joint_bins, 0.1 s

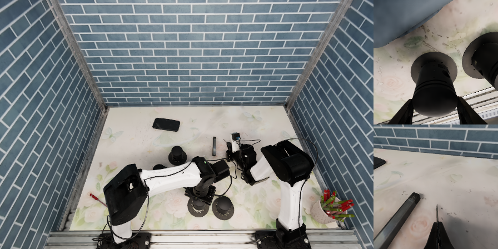R joints 20 119 35 64 2 0, 438 -159 36, 90 28 -34, 30 -95 0, 2. L joints -64 104 77 -62 0 -40, 148 9 83, 0 -1 -100, -40 -91 1, 56. Camera -130 62 889, 64 0 -77, -1 -100 0

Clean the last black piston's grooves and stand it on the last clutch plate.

128 129 128 129 128 128 0 128 128 128 128 128 128 191
